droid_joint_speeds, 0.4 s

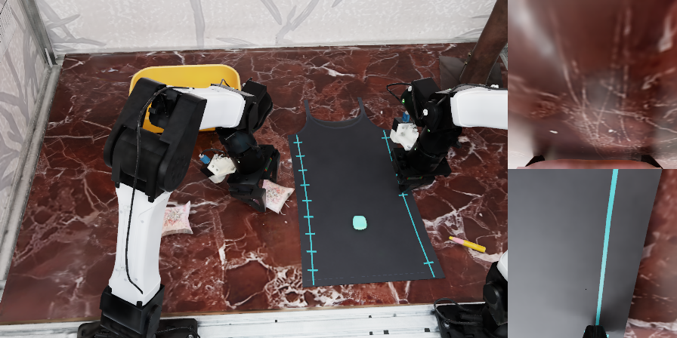R joints 15 99 58 -45 -7 8, 286 -208 21, 3 14 -99, 12 -98 -14, 1. L joints -29 115 74 -47 22 -97, 288 72 14, -15 -34 -93, 92 -40 0, 64. Camera -315 130 883, 61 -3 -79, -5 -100 0

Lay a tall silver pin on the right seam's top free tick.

[0.00, 0.01, 0.02, -0.02, 0.00, 0.01, 0.80, 0.00, 0.00, 0.00, 0.00, 0.00, 0.00, 0.55]
